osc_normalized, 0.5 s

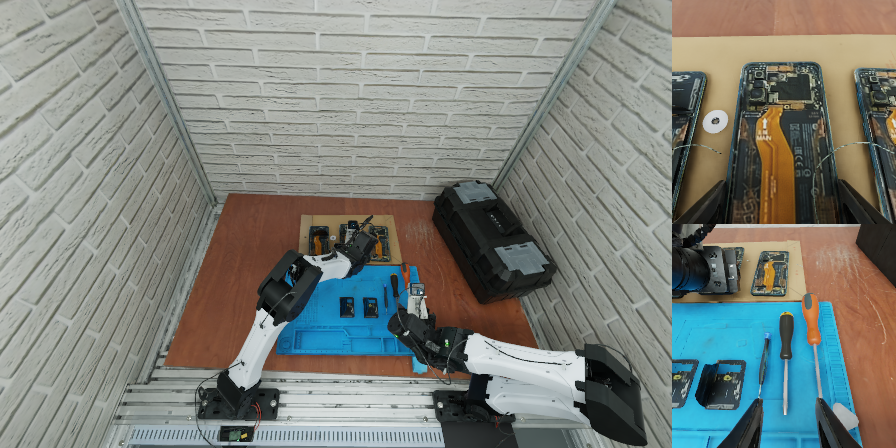R 224 -146 110, 82 0 -57, 1 -100 1, 40. L 486 5 28, 76 1 -65, 1 -100 -1, 78. Camera -123 71 894, 64 -1 -77, 1 -100 2

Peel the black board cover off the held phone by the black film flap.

[0.000, 0.000, 0.000, 0.000, 0.000, 0.000, 0.15, -0.003, 0.004, -0.002, 0.005, 0.007, 0.005, -0.99]
